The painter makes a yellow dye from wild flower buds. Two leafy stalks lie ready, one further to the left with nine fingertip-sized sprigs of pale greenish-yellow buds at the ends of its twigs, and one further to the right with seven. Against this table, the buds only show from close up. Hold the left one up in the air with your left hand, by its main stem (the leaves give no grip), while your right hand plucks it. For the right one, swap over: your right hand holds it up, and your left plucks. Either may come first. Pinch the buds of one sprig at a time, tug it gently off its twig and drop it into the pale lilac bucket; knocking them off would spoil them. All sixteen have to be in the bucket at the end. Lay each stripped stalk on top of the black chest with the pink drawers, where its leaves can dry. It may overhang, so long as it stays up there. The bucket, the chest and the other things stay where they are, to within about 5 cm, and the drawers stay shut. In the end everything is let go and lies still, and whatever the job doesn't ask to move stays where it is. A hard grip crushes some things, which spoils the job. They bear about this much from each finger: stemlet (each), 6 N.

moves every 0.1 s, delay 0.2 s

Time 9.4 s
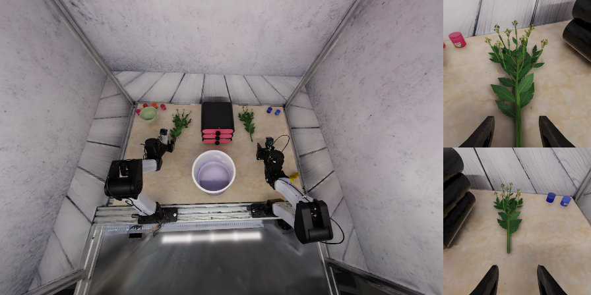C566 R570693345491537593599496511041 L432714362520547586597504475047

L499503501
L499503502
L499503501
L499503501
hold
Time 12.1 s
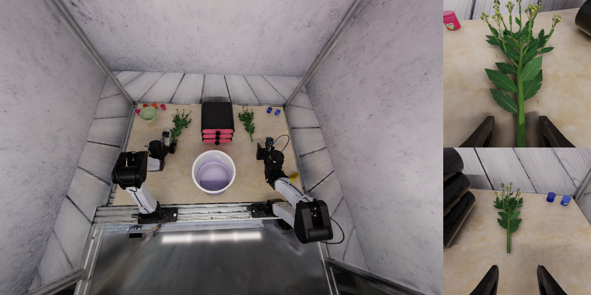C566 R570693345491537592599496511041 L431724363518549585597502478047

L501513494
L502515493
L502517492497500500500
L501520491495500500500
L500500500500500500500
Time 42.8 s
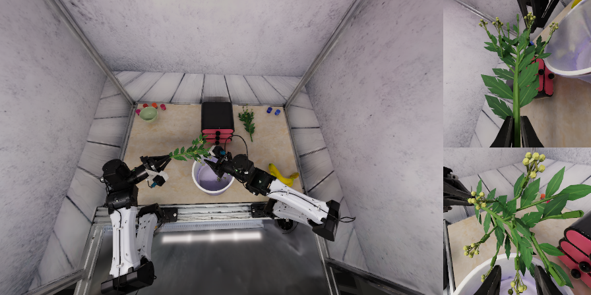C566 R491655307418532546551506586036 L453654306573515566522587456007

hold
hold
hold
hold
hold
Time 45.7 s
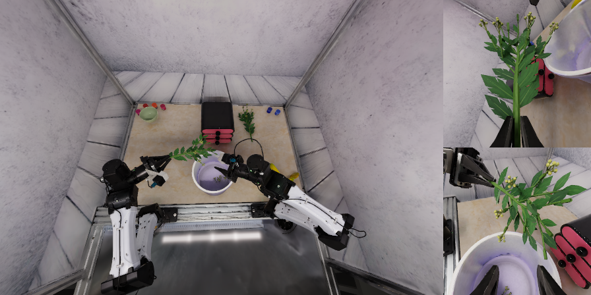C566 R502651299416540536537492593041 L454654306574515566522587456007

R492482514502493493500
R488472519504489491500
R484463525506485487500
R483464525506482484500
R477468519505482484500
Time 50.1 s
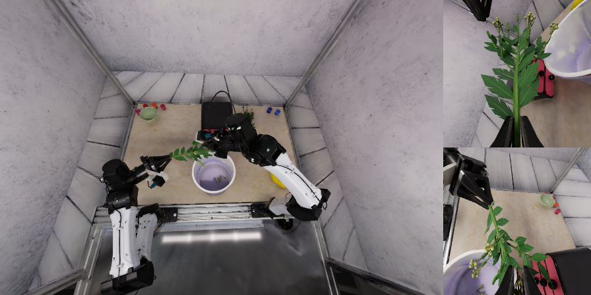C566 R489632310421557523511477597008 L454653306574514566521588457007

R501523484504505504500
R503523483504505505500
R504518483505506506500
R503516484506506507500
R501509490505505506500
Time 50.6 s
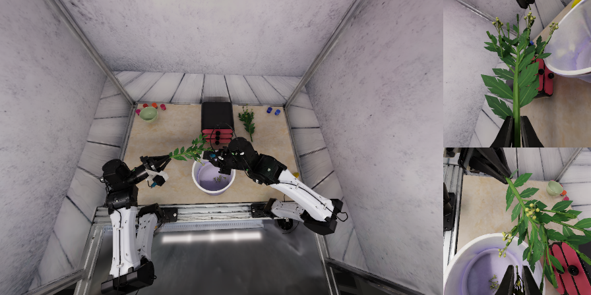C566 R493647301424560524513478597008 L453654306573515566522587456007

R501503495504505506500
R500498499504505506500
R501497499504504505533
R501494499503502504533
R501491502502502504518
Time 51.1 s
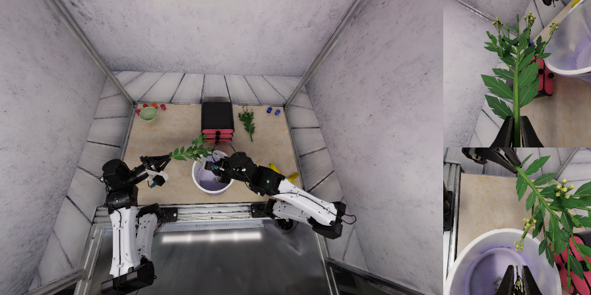C566 R494655295423557530518475595015 L453654306573515566522587456007

R501492501502501503500
R501493501502501503500
R502494500
R499490502502502502500
R497488504502504502500
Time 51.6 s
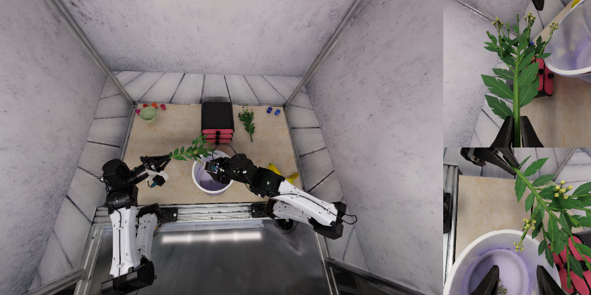C566 R493654295422555531520474594040 L453654306573515566522587456007

R489476510503508503500
R482463517505513504500
R472455522505515504500
R469456523504515503500
R474478522502511500500
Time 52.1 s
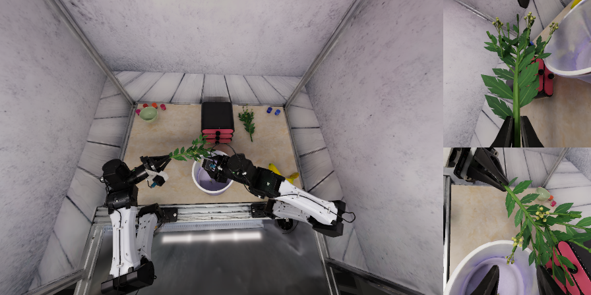C566 R489645297422549539528471592040 L453654306574515566522587456007

R482498519500508498500
R489512516499505497500
R490510513499503498500
R490504511
R491500509
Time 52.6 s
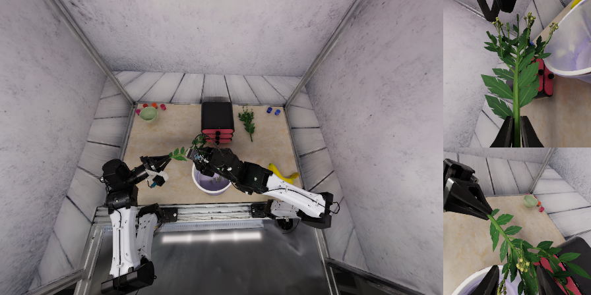C566 R480639303426547548537469588040 L453654306574515566522587456007

R491498509
R491498510
R490499510
R491500511
R493499509
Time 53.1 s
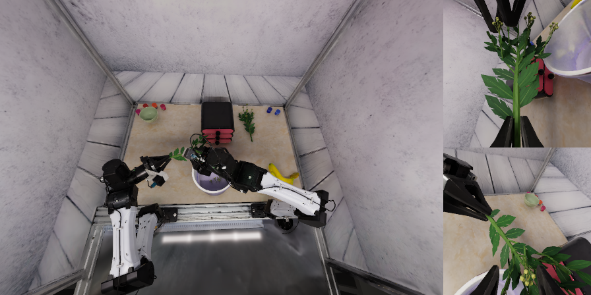C566 R477641304426547548537469588040 L453654306574515566522587456007

R495497508
R496495507
R497496506
R497496506
R497497506
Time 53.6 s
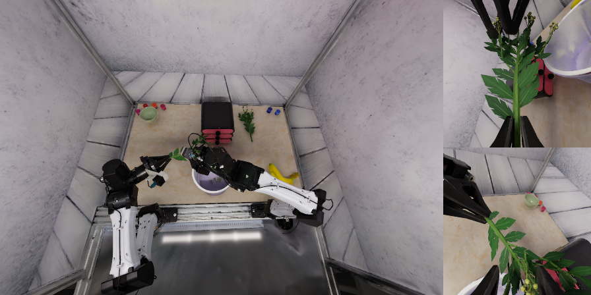C566 R475642305426547548537469588040 L453654306574515566522587456007

R498497505
R499499503
hold
hold
hold
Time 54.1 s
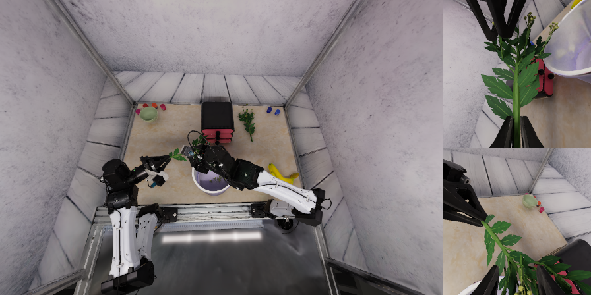C566 R475641307426547549539469587040 L453654306574515566522587456007

hold
R500500500500500499468
R500500500500500499468
R500501500500500499483
R501503499
R501503499
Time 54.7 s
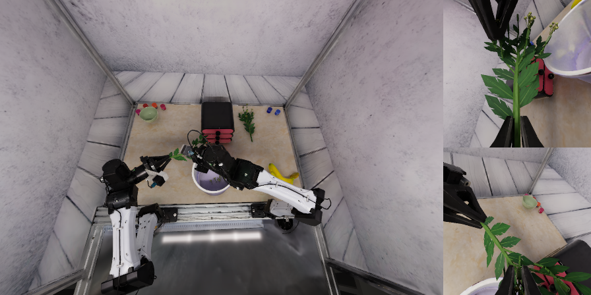C566 R474640307426546549539469587008 L453654306574515566522587456007

R501503499
R504500496
R508497493
R515491487499501500500
R522484481
R530483477498502502500
R533482473498503503500 L498502502
R532501475497504504500 L498502503
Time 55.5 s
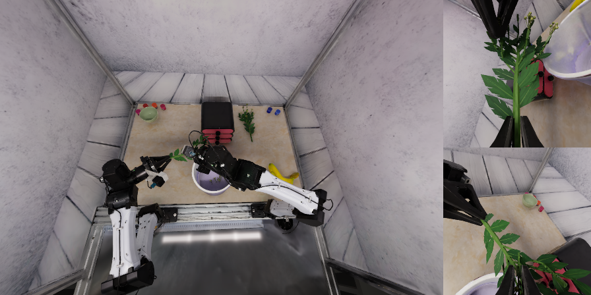C566 R476640306427547549539469587007 L454653305575514565521587456007

R528525479495505502500 L499502502
R520538486495505500500
R515537489496506503500
R514530489497506506500
R513518491498505508500
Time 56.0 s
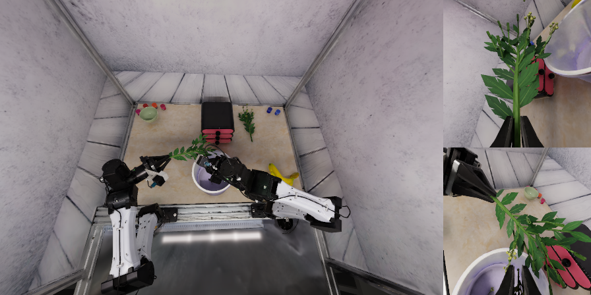C566 R488642297427548549541473587007 L453654306573515566521588457007

R510507493499504508500
R506502496500504508500
R504501496500503506534
R502500497500502505534
R501497499501502504519
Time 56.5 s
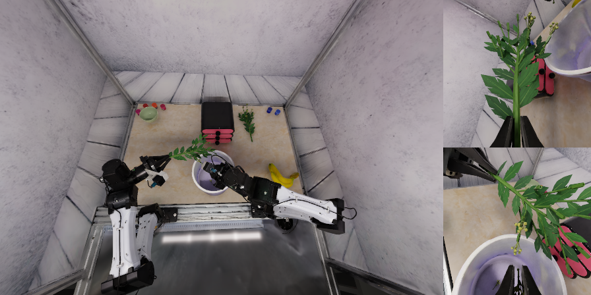C566 R493653294428549550545477586014 L453654306573515566521588457007

R502497499501502504500
R502498498501502503500
R502499498
R501497498499502503500
R500497500498503503500
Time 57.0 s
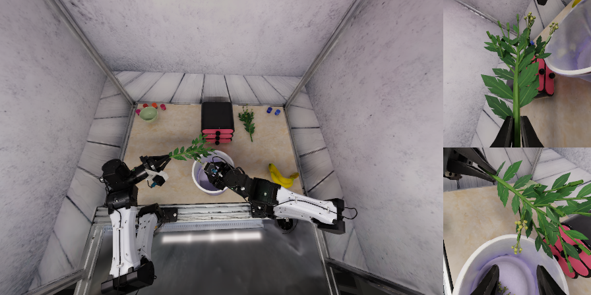C566 R493653294428547551547478586040 L453654306573515566521588457007

R497495501495506505500
R494491502492508508500
R485484508491510509500
R477478514491510509500
R476486517494507506500
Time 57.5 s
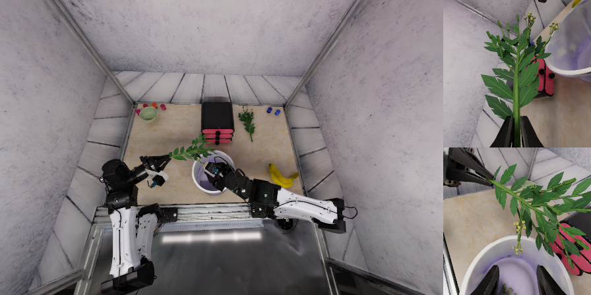C566 R493652293428545553551483584040 L453654306573515566522588457007

R482498515496504502500
R488507513497502500500
R489504512
R489499511
R489496509
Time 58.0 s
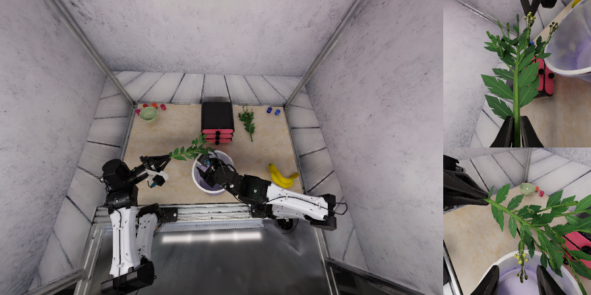C566 R485650298430545555559493581040 L453654306573515566522587457007

R489496508
R490497508
R490498509
R491498508
R492497506
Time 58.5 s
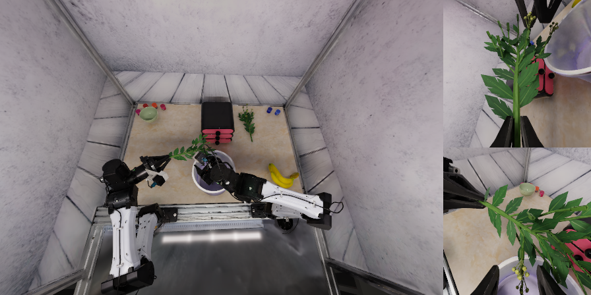C566 R482651300430545555559494580040 L453654306573515566522587457007

R494496505
R495495504
R495495504
R496496504
R496496504
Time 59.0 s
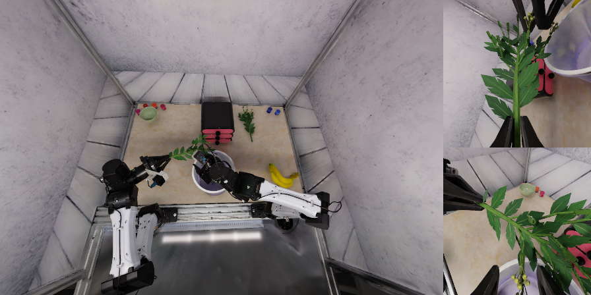C566 R481652301430545555559494580040 L453654306573515566522587457007

R497497503
R498499501
hold
hold
hold
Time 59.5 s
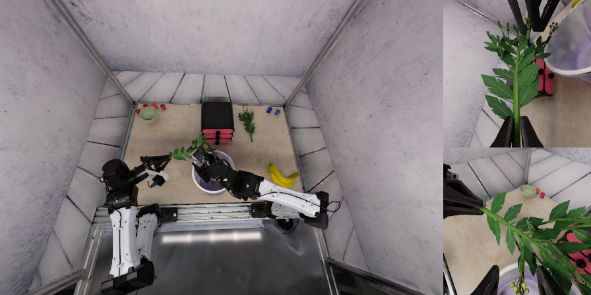C566 R480651302429544555559495581040 L453654306573515566522587457007

R499501502
R498500504
R499500503501501499469
R499499502501500500469
R500499500501500500483
hold
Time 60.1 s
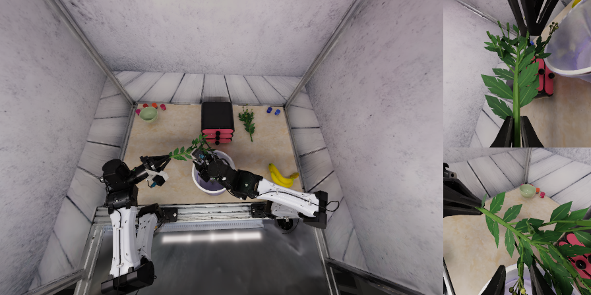C566 R479651303429545555559494581018 L453654306573515566522587457007

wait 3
R503497496499500501500
R507494492
R514489486499501502500
R522484481498501503500
R528485476497502504500
R531491475496503505500 L497502503
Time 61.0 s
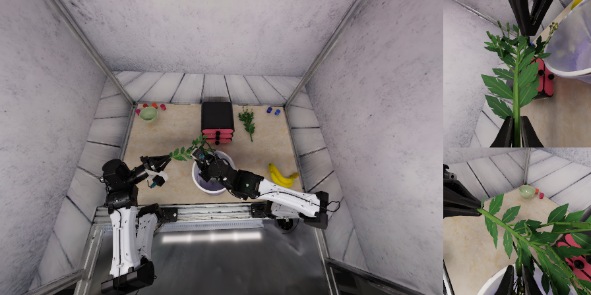C566 R480649302429544555559494581009 L454653305575514565522587456007

R530511481493504507500 L497502504499497502494
R526530488491506507500 L498501502
R518535494491506506500
R510525497493505507500
R505509498496503507533 L500498500
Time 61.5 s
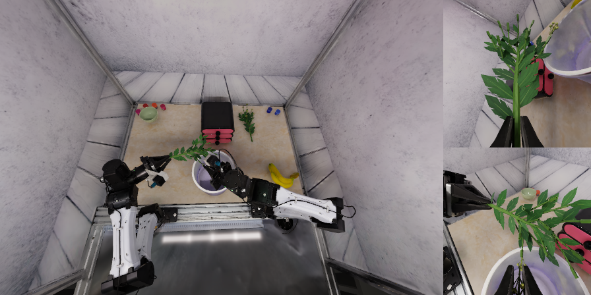C566 R490648294426540554560504580009 L453654306573515566522587456007

R504500499497502506533 L500497500
R503498499498502504518 L500496500
R503500499 L501495499
R504502498 L501496499
R504502499 L501498499
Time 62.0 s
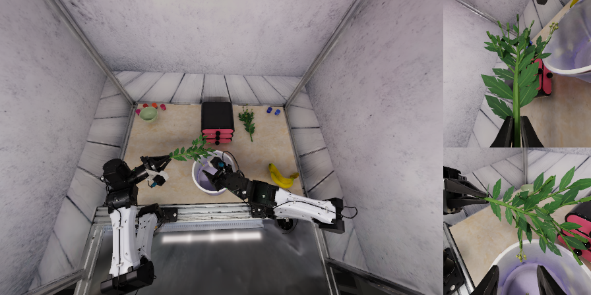C566 R491652294425539554562510578041 L453655306573516566521587455007

R504504499498502502500
R504506500497502503500
R504509502494503508500
R503509503492504513500
R500513504489505518500
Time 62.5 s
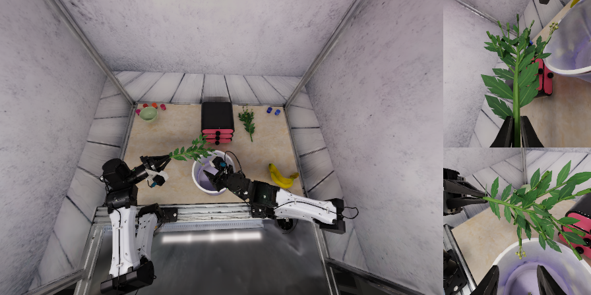C566 R492652294425538554563513577041 L453654306573516566521587456007

R497514506488505521500
R488511511491504516500
R483504514495502511500
R480498515498501508500
R482500513499500505500
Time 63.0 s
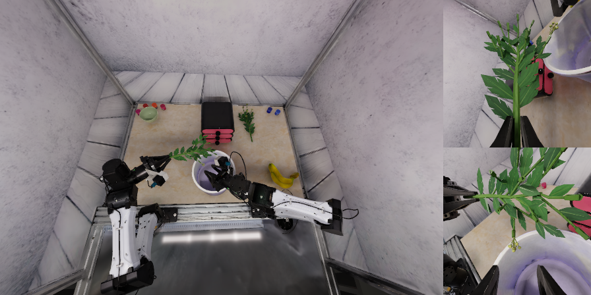C566 R493660295423533555564532570041 L453654306573516566521587456007

R485497510500499504500
R488495508501499503500
R489493508
R490492508
R489493509
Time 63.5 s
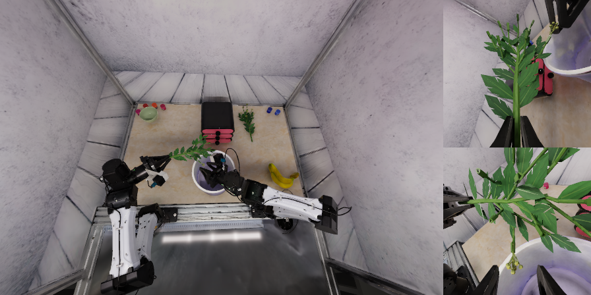C566 R487663299422531555563537569041 L453654306573516566521587456007

R490494509
R490495509
R493495507
R495495505
R496495503
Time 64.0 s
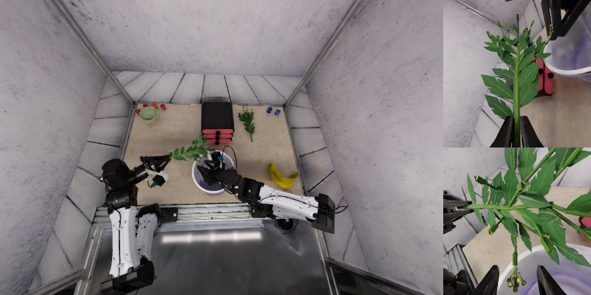C566 R484662301422530555562538569041 L453654306573516566521587456007

R496495503
R497496503
R497496503
R497497503
R498498502
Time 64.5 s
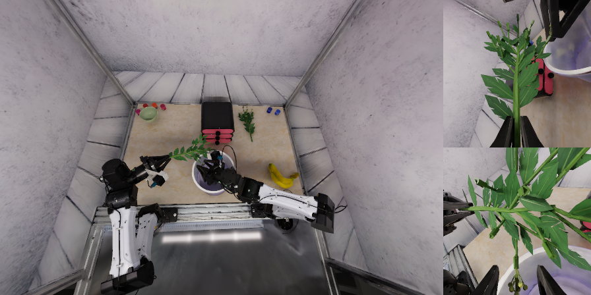C566 R484662301421529554562538569041 L453654306573516566521587456007

hold
hold
hold
hold
R500500500500500500468
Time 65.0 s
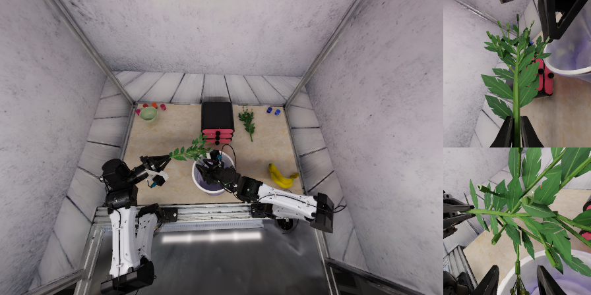C566 R483661302421529554561538569041 L453654306573516566521587456007

R500500500500500500468
R500500500500500500483
hold
hold
hold
